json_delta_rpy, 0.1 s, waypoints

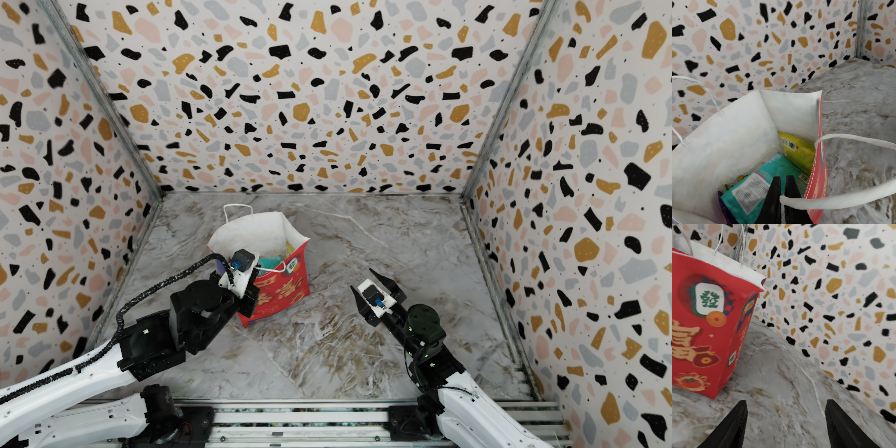R 256 -146 217, 82 57 -2, 53 -74 42, 56. L 246 91 288, 88 -38 -28, -44 -87 -23, 5. Camera -126 -71 888, 64 -1 -77, -1 -100 1

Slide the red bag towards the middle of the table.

{"right": {"position": {"x": -19.8, "y": 30.1, "z": 30.0}, "rotation": {"roll": -2.4, "pitch": -3.0, "yaw": 5.1}, "grip": 0.55}, "left": {"position": {"x": -5.0, "y": 0.0, "z": 10.0}, "rotation": {"roll": -4.6, "pitch": -2.7, "yaw": 2.5}, "grip": 0.03}}
